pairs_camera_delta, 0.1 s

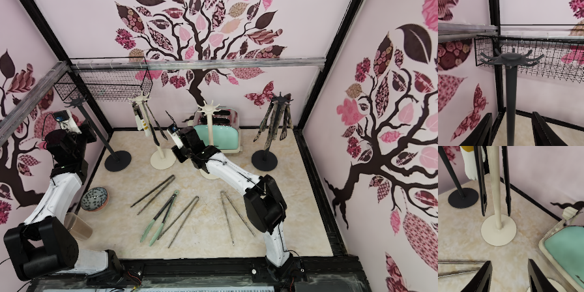R -174 1 856, -56 -15 81, 71 -60 38, 41. L -534 -90 771, -29 -73 62, 96 -23 17, 45. Camera 883, -2 -64 -77

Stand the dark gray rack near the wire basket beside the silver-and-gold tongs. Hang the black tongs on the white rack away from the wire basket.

R: position x=+39 y=+21 z=-3 rotation rx=-5.0 ry=+4.5 rz=-4.8 grip=+1 | L: position x=+0 y=+0 z=+0 grip=+1
